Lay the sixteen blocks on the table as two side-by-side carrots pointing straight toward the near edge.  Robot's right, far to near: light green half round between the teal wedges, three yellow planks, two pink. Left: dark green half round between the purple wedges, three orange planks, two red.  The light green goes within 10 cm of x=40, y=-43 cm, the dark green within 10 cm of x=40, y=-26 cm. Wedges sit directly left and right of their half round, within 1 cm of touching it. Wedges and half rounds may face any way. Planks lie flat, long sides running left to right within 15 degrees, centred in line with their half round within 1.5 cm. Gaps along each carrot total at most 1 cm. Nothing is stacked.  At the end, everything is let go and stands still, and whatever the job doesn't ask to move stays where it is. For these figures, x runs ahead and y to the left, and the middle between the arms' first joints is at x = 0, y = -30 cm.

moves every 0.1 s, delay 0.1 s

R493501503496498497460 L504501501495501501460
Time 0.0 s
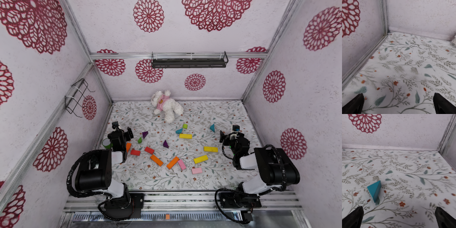C550 R590697378501526596600498499093 L415696379472535589595497531094

R485502506491495493460 L508503501490502503460
R470502514483489487467 L516504503480505505479
R458501519477484481487 L523501506473508508500
R449508522470478476494 L528504506464512509500
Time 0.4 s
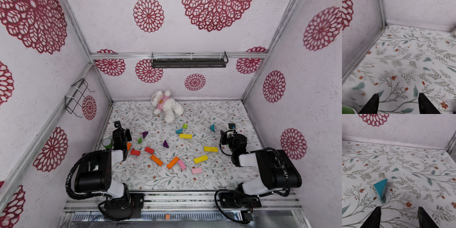C550 R583697381495534594599492508045 L418697380475544586596502527054

R445521517463473473500 L530515499455514510500
R444531512460468472500 L532525492449517510500
R443539507458463473500 L533534485445519510500
R441540503459458477500 L533537479444523508500
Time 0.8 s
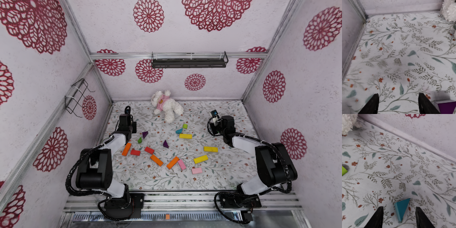C550 R564694394482558580589476538042 L429693388483568571598516509054

R439535500461454481500 L534533476445525505500
R438529498464450487500 L535527476446527501500
R437525494466448492500 L537523475448529498500
R446522487471453497500 L532518472454526496500
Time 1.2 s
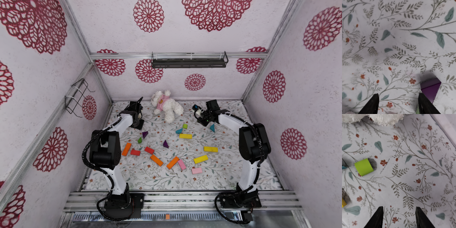C550 R545700404467582547559479578042 L439700392491593537596518477054

R456519480474459500500 L527515468459523495500
R475516470478472500500 L516508466470516496500
R488511469483483500500 L509504469479510497500
R497508469487490500500 L504501472486505498500
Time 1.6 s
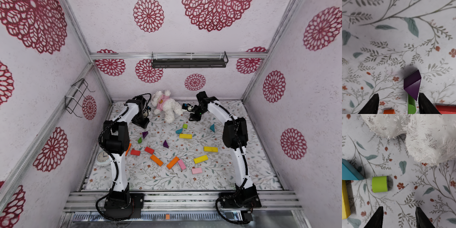C550 R532704407456588520528492596042 L446704391499600508589504455054

R498505477490494500500 L503499481491503499500
R497503484493496501500 L503499487493502499500
R496502488495497501500 L503499489494501499500
R497502490496498501500 L502498491496501499500
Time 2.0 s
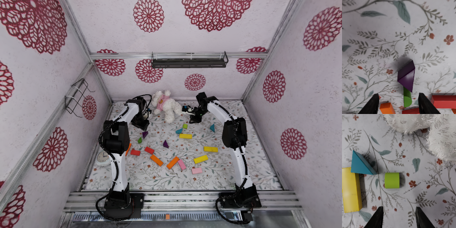C550 R532705403456589512523498597042 L447704387500600502588501453054

R497502494497499501500 L502500494497501500500
R498501497 L501501496
R499501499 L501501498
hold
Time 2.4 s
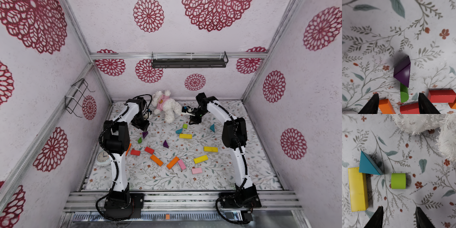C550 R531705400455589509521501598042 L447704385501600498588499452054

hold
L499501502
hold
hold
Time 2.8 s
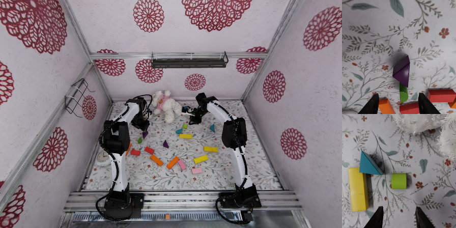C550 R531705400455589508521502598042 L447704385501600498587498452054

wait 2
R495510501 L501512501
R490520502 L503525501501500499500
R487528502 L503536500
R487534500 L503543498
